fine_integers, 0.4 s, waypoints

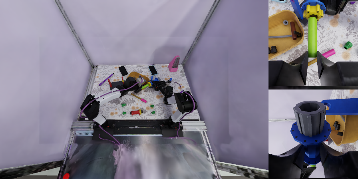R 374 -151 161, 88 48 -3, -2 -2 -100, 34. L 302 -30 168, 45 -73 -52, -85 -52 -1, 21. Camera -174 11 958, 51 2 -86, 1 -100 -2
37443,-15116,16054,-14327,8409,-8256,3368,30170,-3010,16759,20796,-11791,11799,2146

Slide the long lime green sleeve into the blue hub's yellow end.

37437,-15118,16028,-14350,8432,-8238,0,30371,-3522,16941,20753,-11789,11821,0
